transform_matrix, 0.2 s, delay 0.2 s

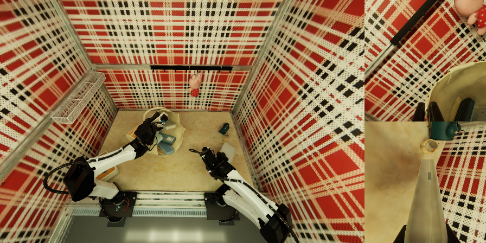R 212 -318 157, 66 -51 -56, 38 -41 83, 31. L 397 87 338, 99 -14 7, -5 -71 -71, 5. Camera -121 -65 895, 64 0 -77, 1 -100 1
right matrix: 0.648 0.380 0.660 0.212 0.757 -0.414 -0.506 -0.318 0.081 0.827 -0.556 0.157; gripper: 0.031
left matrix: -0.147 -0.049 0.988 0.397 -0.694 -0.706 -0.138 0.087 0.705 -0.706 0.070 0.338; gripper: 0.005

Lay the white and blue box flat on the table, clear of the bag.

right matrix: 0.765 0.362 0.532 0.192 0.643 -0.397 -0.655 -0.355 -0.026 0.843 -0.537 0.114; gripper: 0.000
left matrix: -0.153 -0.079 0.985 0.395 -0.697 -0.698 -0.164 0.080 0.701 -0.711 0.052 0.331; gripper: 0.000
